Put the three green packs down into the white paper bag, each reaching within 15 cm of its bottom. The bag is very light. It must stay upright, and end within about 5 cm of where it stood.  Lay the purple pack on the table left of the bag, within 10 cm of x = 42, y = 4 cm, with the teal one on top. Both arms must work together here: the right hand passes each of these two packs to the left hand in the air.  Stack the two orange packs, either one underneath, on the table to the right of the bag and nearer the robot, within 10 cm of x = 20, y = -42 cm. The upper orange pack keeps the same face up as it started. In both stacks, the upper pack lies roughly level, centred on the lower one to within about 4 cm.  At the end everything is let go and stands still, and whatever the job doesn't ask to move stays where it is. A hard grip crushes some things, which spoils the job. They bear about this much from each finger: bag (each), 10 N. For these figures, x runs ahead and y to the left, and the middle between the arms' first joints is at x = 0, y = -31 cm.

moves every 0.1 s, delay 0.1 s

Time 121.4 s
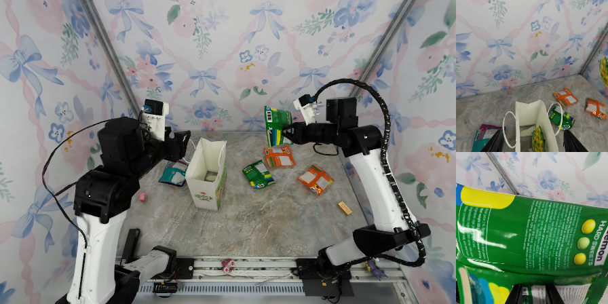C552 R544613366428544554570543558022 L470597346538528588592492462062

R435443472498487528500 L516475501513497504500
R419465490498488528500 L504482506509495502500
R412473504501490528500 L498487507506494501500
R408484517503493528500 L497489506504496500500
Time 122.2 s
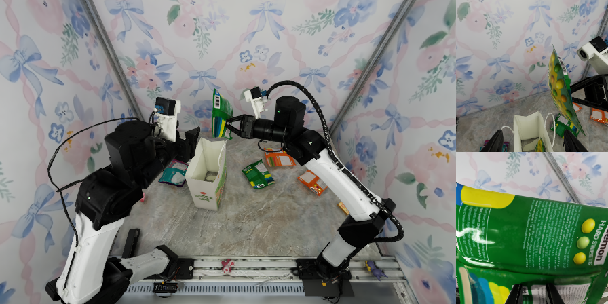C552 R491607363407510535533568566022 L473591345535519592593500465062

R468486509508503510500 L502499504
R485477505508503509500 L502500502
R496472503508503509500 L502502501
R500474501507502507500 L501502500
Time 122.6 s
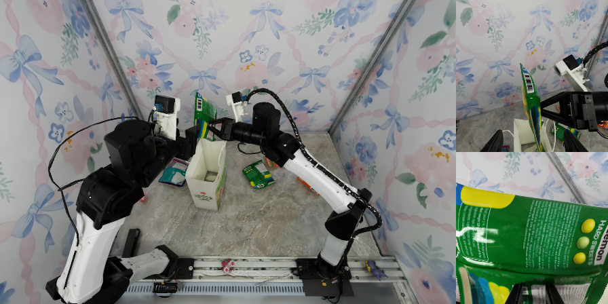C552 R483609365407507536531568566022 L474590346535517592594500465062

R500479500506502506500 L501503500
R500482499506501505500 L501503501
R499485499505501505500 L501503501
R499488499504500504500
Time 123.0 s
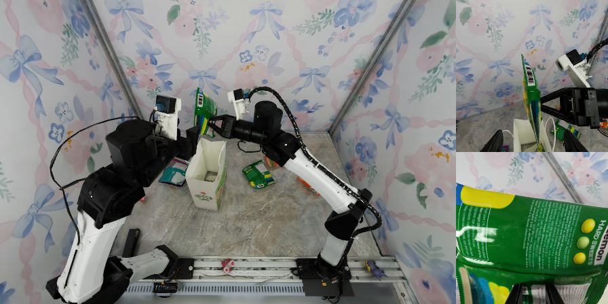C552 R483606365408504538530567568022 L474590346535518592594500465062

R499491499503500503500
R500495499
R500498500
hold
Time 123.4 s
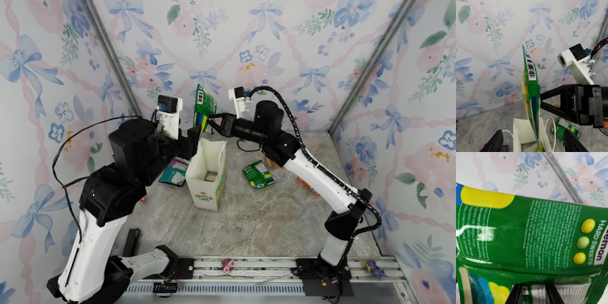C552 R483603365408499538528566570022 L475591347534519592594500465062

hold
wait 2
L504502511496500501500
L508504523492500502500
L510503530489500502500
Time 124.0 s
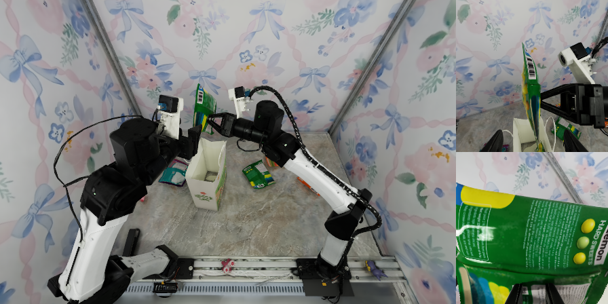C552 R483603365408499538528566570022 L475590348534519592594500465062

L512510536486500503500
L509513527486501503500
L505513516488501502500
L498504500493500500500
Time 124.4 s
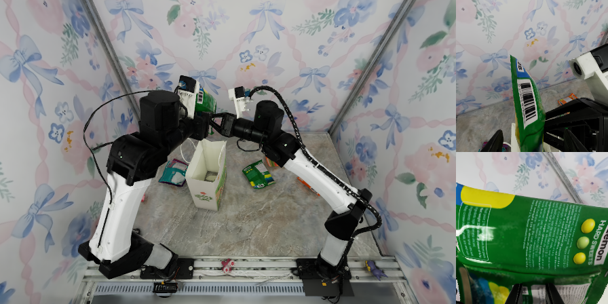C552 R483603365408499538528566570022 L481593362532532589594501465062

L496501493496500499500
L495501493497500499493
L496501496498500499493
L497499496498500499495
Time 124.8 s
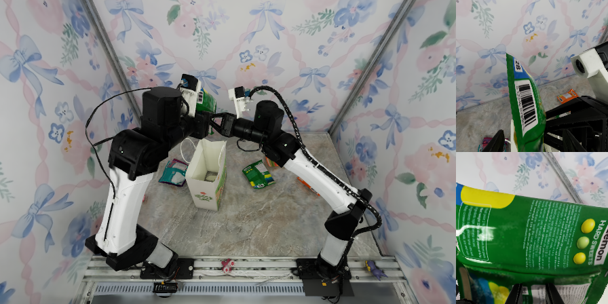C552 R483603365408499538528566570022 L481594362533535588594501465058

L496498497
L497499498
L498502499
L500502500499500499460
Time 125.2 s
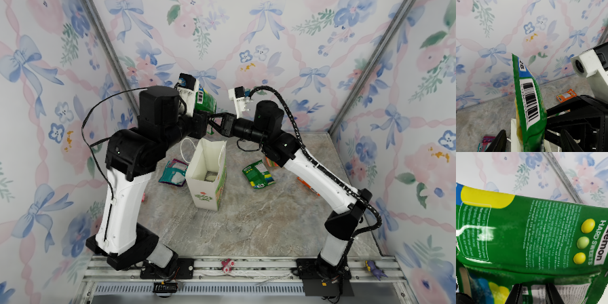C552 R483603365408499538528566570022 L480593361533536587594499465055

L500501500500500499460
L500500500500500500481
L503500499
L503499499
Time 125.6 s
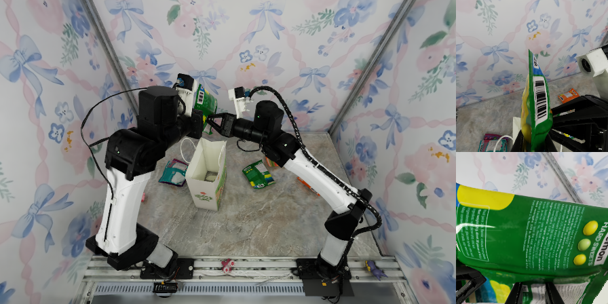C552 R483603365408500538529566570022 L478594362531537588594499467018

L503499499
L503499499
L503499499
L503499499
L503499499
L503499499
L503499499
L502499499
L502499499
L502499499
L502499499
L502499499
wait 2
L501499500500500499504
hold
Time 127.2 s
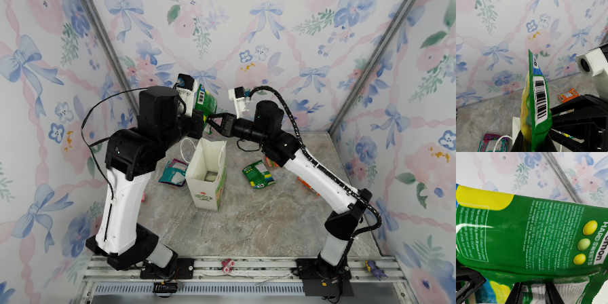C552 R483603365408499538528566570022 L479594362531536588594499467019

L501500500500500500496
L500501501500500500493
L500501501500500500495
L501500501
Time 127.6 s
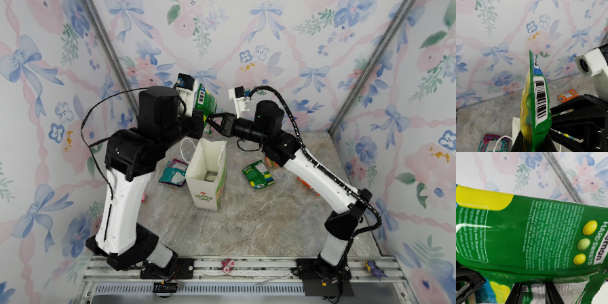C552 R483603365408499538528566570022 L479593362531536588594500467018

R500501499500500499516 L501501501
R501501499500500499516
R514506494498503495509
R527512489496505490500 L501500501500500499507
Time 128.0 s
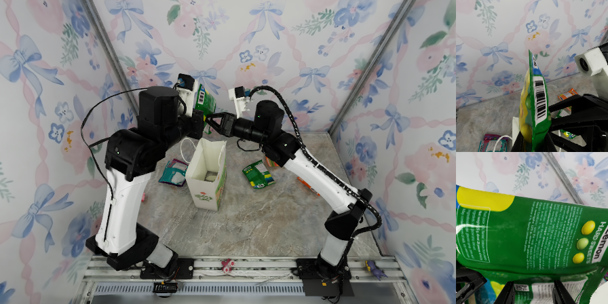C552 R483603365408499538528566570037 L479593361531536588594500466018

R549524482492509481506 L499514497494498501500
R566536479489512473506 L494527495489494504500
R569559489486513467500 L486543491482488508500
R566581504483514462500 L481554488477485510500
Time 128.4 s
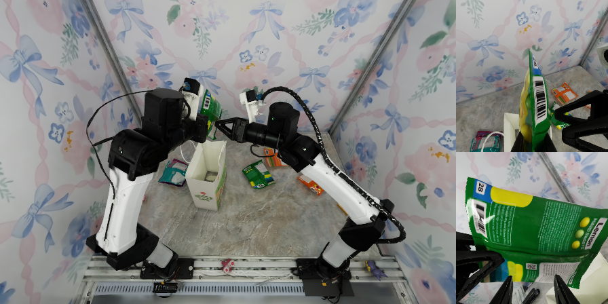C552 R495604358410511543540563566043 L483598359536543583592496462018

R552606519480513458500 L477562490475483512500
R542621526477511456500 L475568493473483513500
R538625527476508457500 L478572499472486511500
R538624528476507458500 L482571504472489509500
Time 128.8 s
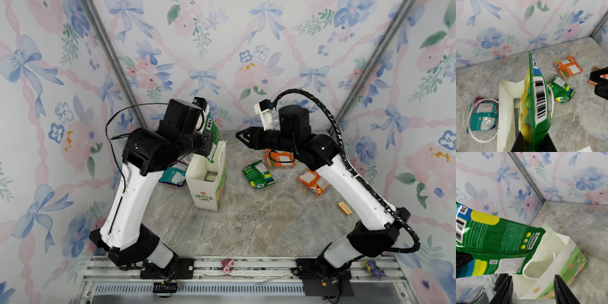C552 R511623363425542551566553552043 L483617355527566570595495469018

R541619525476505459500 L487567509475492506500
R542614521476503460500 L489562513478494504500
R544607519475501462500 L492557512483495503500
R545599517475500464500 L495551514487496501500
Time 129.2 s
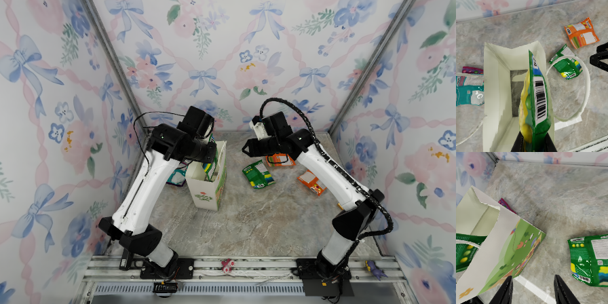C552 R520655374450575543585535539043 L483639356521585548596491474018

R546594515474498465500 L496549515491497501500
R547592512473497466500 L495548516494496500500
R544585507473496469500 L493548516498496501500
R543577501473496472500 L492546515501496502500
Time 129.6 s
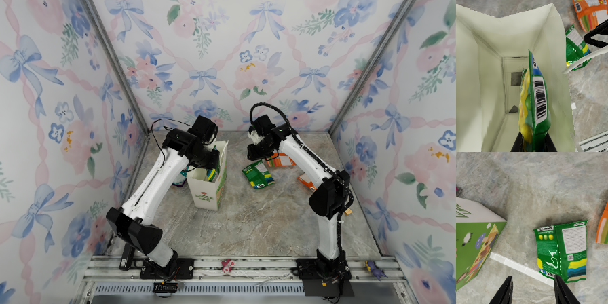C552 R530685386478594525593513534043 L485660359522591534596486476018

R538559492476496477500 L491543514503497502500
R534544487478496481500 L490547512502497503500
R528527480482497486500 L491542512503497503500
R522516478485498489500 L492538513503497501500
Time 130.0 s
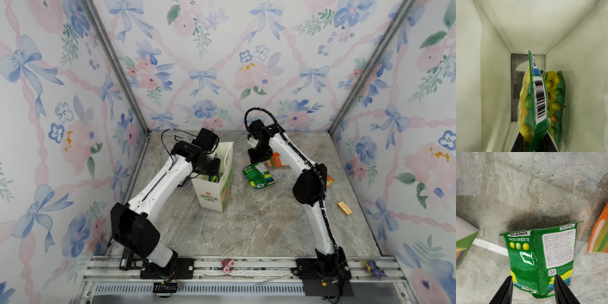C552 R535698391490599514593504536043 L485672362522591536596486476018

R520513476486500491500 L491539510499497503500
R518511478488500492500 L491524511501497502500
R517514479488500493500 L491509510502497502500
R516515480488500493500 L488504508502496503500
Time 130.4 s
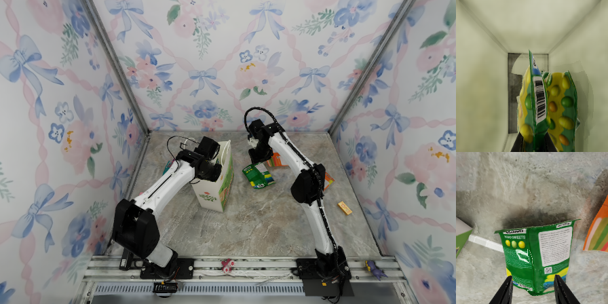C552 R537698390492599512593503537043 L486683363523591535596485475018

R515514480488501493500 L488502507502496503500
R513512483490501494500 L487502506501496504500
R510508487492501496500 L487503505501496504500
R506502491496500498500 L487503505501496504500
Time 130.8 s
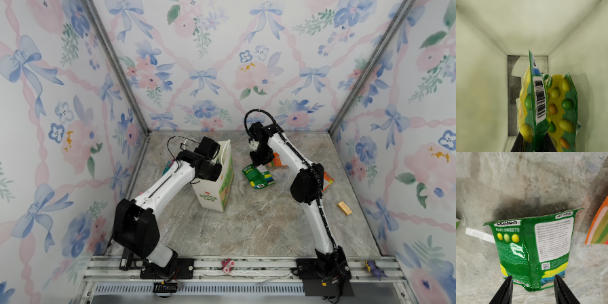C552 R539701387497600505593501537043 L486683363523590536596485475018

R503500494 L487502504501497504500
R501499497 L488503502500497504500
R499496500 L491503500499498504500
R498495501 L493503499499499503500
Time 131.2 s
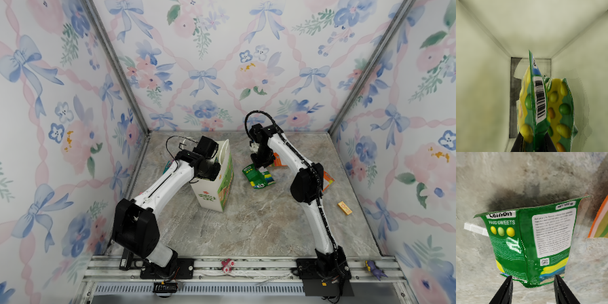C552 R541703385499600501593501537043 L485683365522590538596486477018

R498495501 L496502498
R498495502 L497502497
R498495502 L498501497
R498495501 L499501497
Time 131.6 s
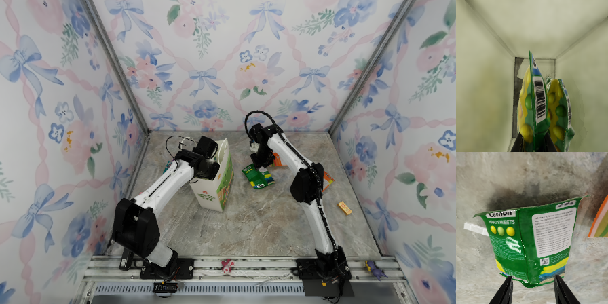C552 R541703385499600500593501537043 L483683365520590538597487478018

R498495502 L499501498
R499495502
R499495502
R499495502
